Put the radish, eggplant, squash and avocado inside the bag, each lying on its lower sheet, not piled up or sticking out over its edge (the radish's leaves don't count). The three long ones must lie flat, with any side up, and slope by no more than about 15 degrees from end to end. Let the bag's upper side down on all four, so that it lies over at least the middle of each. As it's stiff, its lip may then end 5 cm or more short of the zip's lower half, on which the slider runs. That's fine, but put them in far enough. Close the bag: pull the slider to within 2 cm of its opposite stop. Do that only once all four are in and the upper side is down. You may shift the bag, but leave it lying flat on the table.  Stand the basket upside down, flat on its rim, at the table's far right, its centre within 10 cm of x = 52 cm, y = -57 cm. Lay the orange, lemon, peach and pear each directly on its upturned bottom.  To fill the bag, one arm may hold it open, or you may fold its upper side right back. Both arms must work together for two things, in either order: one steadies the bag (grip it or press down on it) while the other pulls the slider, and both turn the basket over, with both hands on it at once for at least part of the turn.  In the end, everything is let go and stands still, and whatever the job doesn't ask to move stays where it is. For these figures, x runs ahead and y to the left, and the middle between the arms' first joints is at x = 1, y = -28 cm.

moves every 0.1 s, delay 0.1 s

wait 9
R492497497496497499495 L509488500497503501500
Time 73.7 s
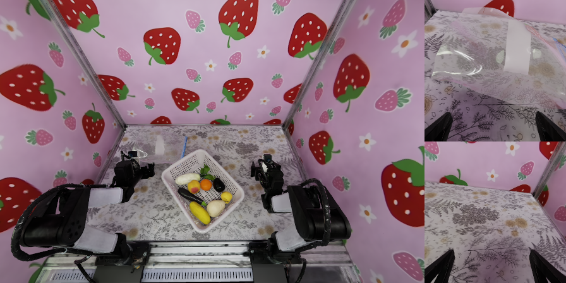C550 R567674355507531595599487497093 L410685361496552586599491510093

R483494495491494498495 L518476500494505502500
R477489493488492498500 L526463502493508503500
R473487493487491497494 L533458506494509504479
R473498490483491497494 L536470503491509505479
R474507486479491496500 L539485497487509506488
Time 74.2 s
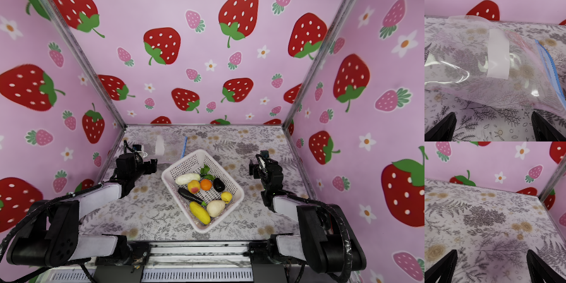C550 R561668354501537593599485505085 L420675362503556583600493501079

R482511487483493497500 L525494494489505505500
R483506487484493497495 L524492496491504505482
R481503487485493497495 L527490498491503504482
R474496488485491497500 L537485501491505504490
R480493491489493498500 L529487503494503503500
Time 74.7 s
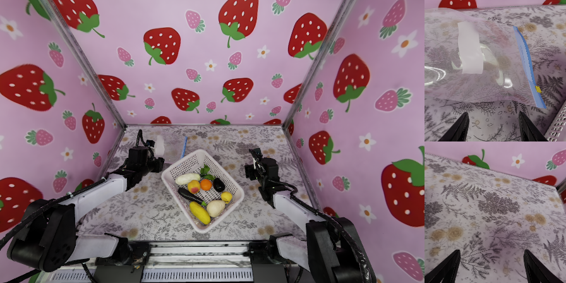C550 R553668351494555583597484518079 L434672360509567574599497490055

R482495489488493498494 L526490501493502503481
R482497487486493497494 L527493499492502504482
R476494486485491497500 L535488501491504504490
R480494489489493498500 L529488501494503503500
R477495486485491497495 L512492500496500502500
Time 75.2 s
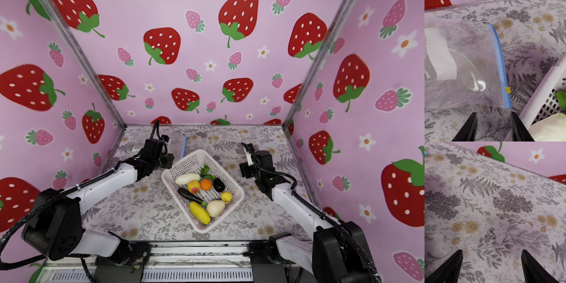C550 R545664350488565575595484529073 L449669360514573567598499481037

R472497482481489496495 L498498498497498502500
R464493481477487496492 L496499500498498502500
R461494478475486496494 L497496502
R466499475474486495492 L498495504
R472503473475488495495 L498494504
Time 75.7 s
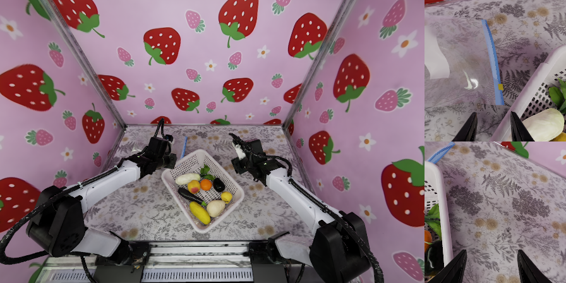C550 R532657349481578560589488544062 L451669358513576564598500480037

R479505473478490495500 L499494504
R487506477483493496500 L499497502
R490505479485494497494
R490504482487495497494
R488501485488494498500
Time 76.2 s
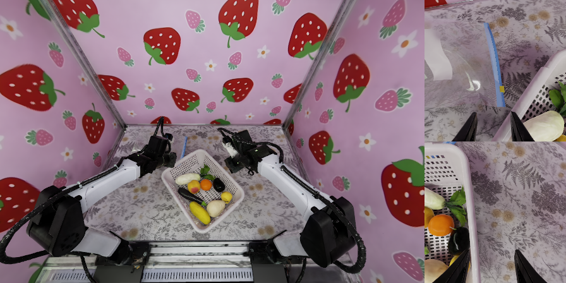C550 R525656345479588542584494555054 L451668359512576564598501481037

R488500486490494498500
R491501486490495498500
R491502486490495498500
R491501486490495498500
R491502487491495499500
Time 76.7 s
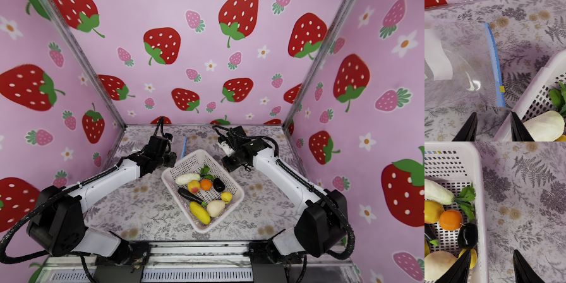C550 R521654344479592534581497559053 L451668359512576564598501481037

R494502488493496499500
R497503489494497499500
R498503490495498499500
R498503491496498499500
R497503492496498499500
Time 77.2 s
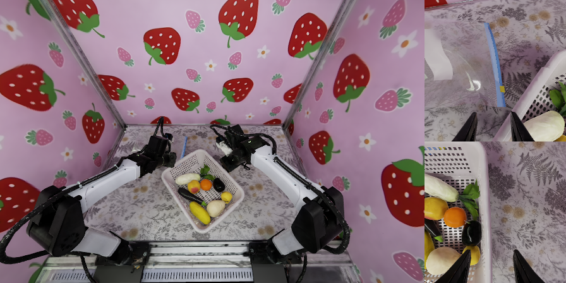C550 R520654343479593530580498560053 L451668359512576564598501481037

R497503492496498499500
R498502494497498500500
R499501495
R500501497
hold
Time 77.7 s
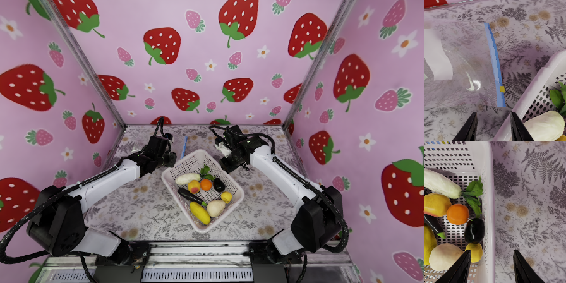C550 R519655341479594527579500562053 L451668359512576564598501481037

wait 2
R495513505
R489525510
R486530512
R486537513
R488536513
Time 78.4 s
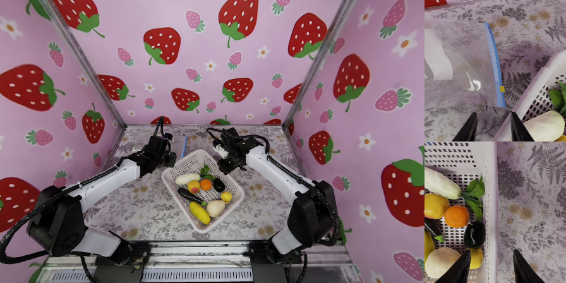C550 R516661343479595525577501563053 L451668359512576564598501481037

R492533512
R494531510502502501500
R496521508503502501493
R497512507503502501493
R498505506503502501486
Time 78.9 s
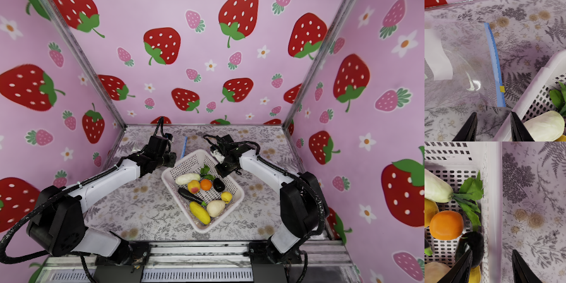C550 R514672344479595524577501564048 L451668359512576564598501481037

R499503505502502501486
R500504503501502500486
R501504502500502500486
R501504501500501499486
R501503500500501499486
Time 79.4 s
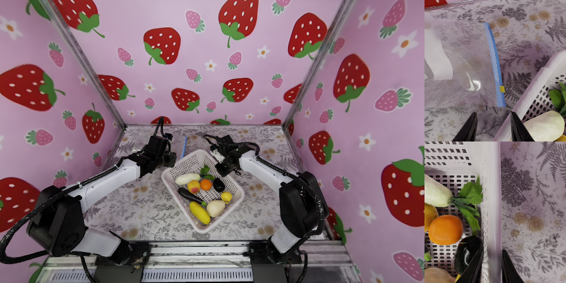C550 R513672346478594526578501563022 L451668359512576564598501481037

R509501499500503499489
R516500499500505499490
R529500497500509499493
R541500496499512499493
R553499495498516498490
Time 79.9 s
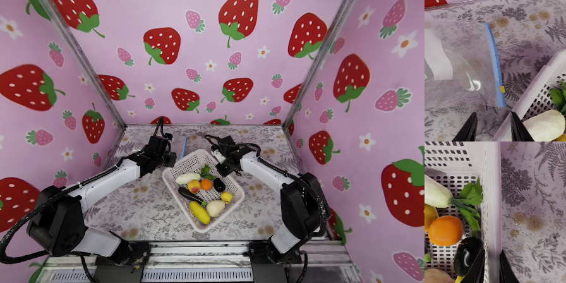C550 R515672345477593528580501560018 L451668359512576564598501481037

R558500494498517497490
R545499492498513497490
R544499491498513497490
R546499491498514497490
R541499491497512497490
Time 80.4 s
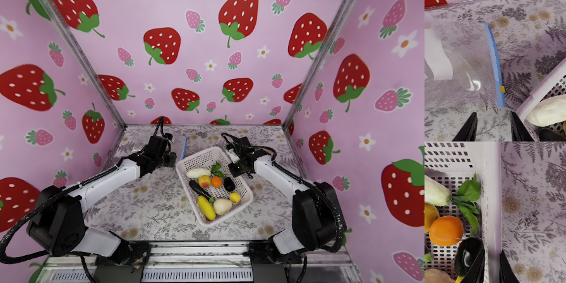C550 R529672345481593532588502547018 L451668359512576564598501481037

R545499491497513497490
R546499490497514497490
R540499489498511497490
R544499489498513497490
R545499489497513497490
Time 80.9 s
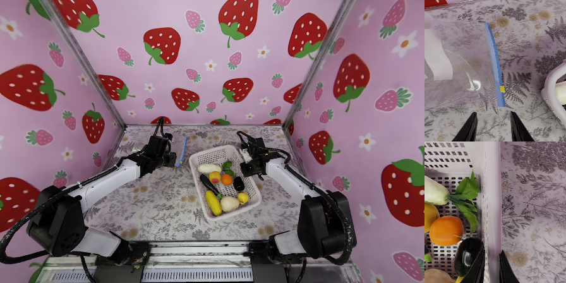C550 R543672344486593534595502532018 L451668359512576564598501481037

R539499490497511497490
R542499489497512497490
R544499487497513498490
R538499488498511498490
R542499487497512497490
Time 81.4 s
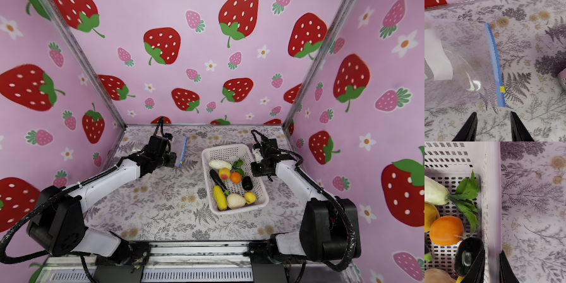C550 R558672342492593536599503515018 L451667359512575565598501481037

R542499487497512498490
R536499488497510498490
R540499488498511497490
R541499488498511497490
R536499488497509498490
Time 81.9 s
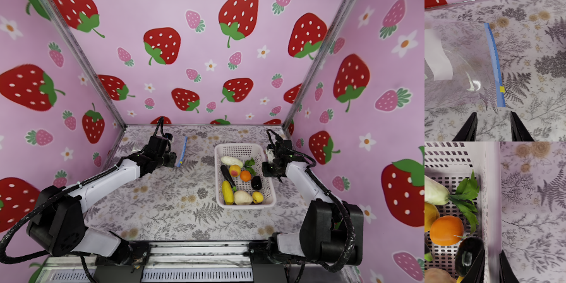C550 R571672341497593536600503500018 L451667360512575565598501481037

R539499489497510497490
R539499490497510498490
R536499491497507498490
R533500492498505497490
R524500494497501497490 L504509512500499500500
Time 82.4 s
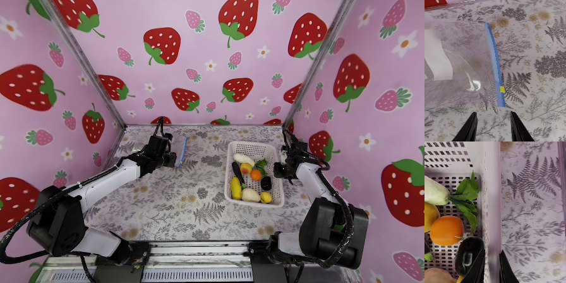C550 R584672338502593536599503486018 L451667359512575564598501481037

R520500495497499497490 L508517523500498500500
R519500495497499497490 L511523532500497500500
R516500495497500498490 L513520538502496500500
R513501494497500498490 L514511544505496498500
R510501495497500498490 L514506545507495498500
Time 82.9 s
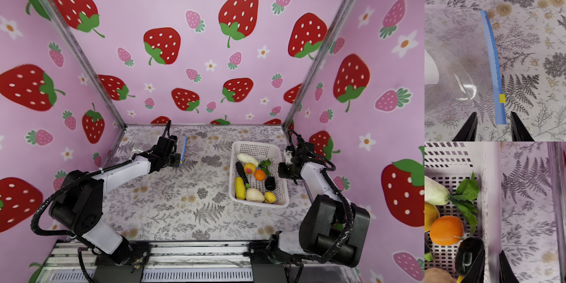C550 R588672338502593536599503486018 L454679366510579560598501482037

R509501494497500498529 L513508545506495499500
R509502495497500497529 L512511544505495499500
R508502495498500498521 L512512543505495500500
R504498497 L510515541504495500500
R501497499 L508518539504495500500
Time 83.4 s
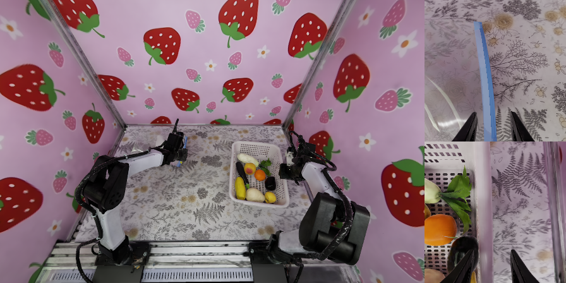C550 R591674337504594534599500486046 L459688380509578562599501485037

R497482500 L505516531504496500500
R494467501 L502513523504497500500
R493457502 L500508517504497500500
R488462503497493499507 L501504515504498500500
R480473500491487499507 L501503514504498500500
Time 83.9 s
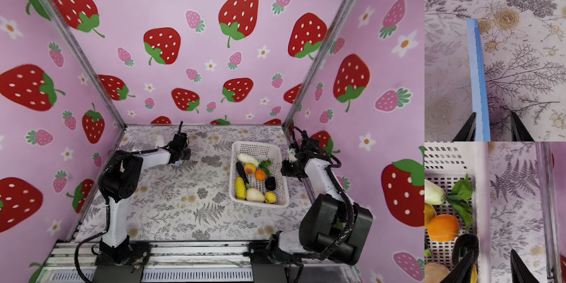C550 R591667338505594533599500486047 L461698387508578563599501487037

R472484500487482499511 L500500512504498500500
R469494499484480499507 L500497510503498500500
R467499497482479499511 L499496509503498500500
R468497497482479499507 L499496508502498500500
R471495498484481499511 L499496508502498500500
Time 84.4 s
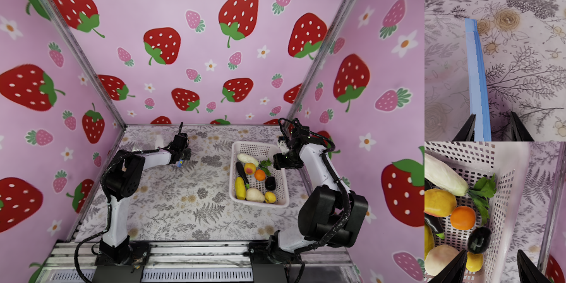C550 R582661342501598521600497508064 L461699388508577564599500487037

R475495496486483499508 L499497507
R478497493487485499500 L499497506
R485497492490490499500 L500498504
R487497493491492500507 L500499503
R488497494492493500507
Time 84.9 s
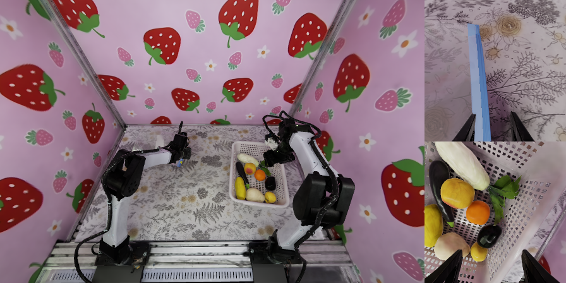C550 R575659345500600507596498527075 L461698390507576565599500488037

R487497495493492500500
R486498495493492500500
R486497495493492500500
R487497496493492500500
R489497496494494500500
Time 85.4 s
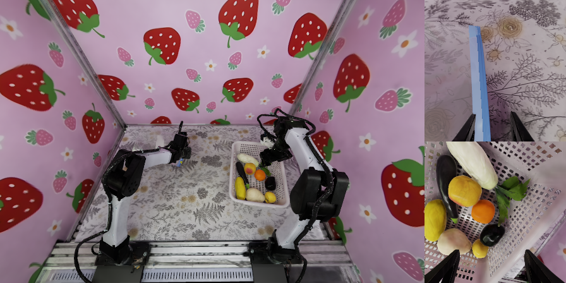C550 R571659346500600502594499535080 L461698391507575565599501489037

R492498494495496500500
R495498493496497500500
R495498493497498500500
R495498494497498501500
R495498495497498501500
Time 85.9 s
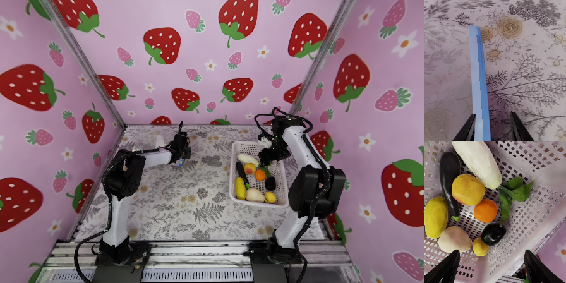C550 R570659346501600499593499538080 L461698391507575565599501489037

R496498496
R497499497
R498500498
hold
hold
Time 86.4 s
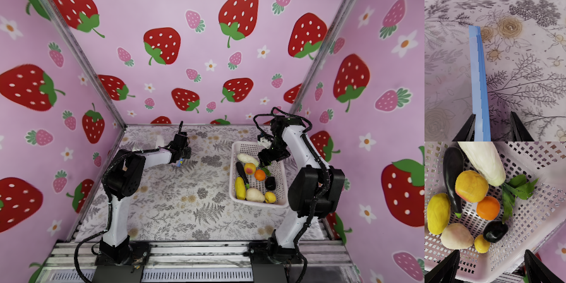C550 R569658345501600497592501539080 L461698391507575565599501489037

hold
hold
hold
R497515501501498500500 L500499499500500500464
R494530502501495500500 L500500499500500500464
R492543502501493500500 L500500500500500500485
